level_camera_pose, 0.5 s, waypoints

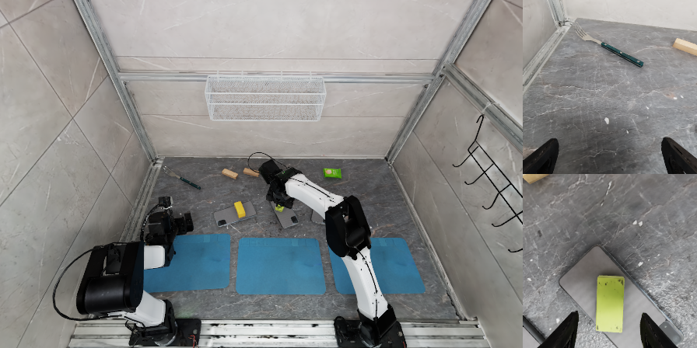R 93 830 586, 12 92 38, 92 4 -38, 56. L -315 830 505, -8 50 86, 99 -6 12, 93. Camera 891, 1 75 66, 100 -1 0
R523708396512592538592504462056 L421707376492550586599494512093

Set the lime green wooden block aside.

R521710394514594531592500460056
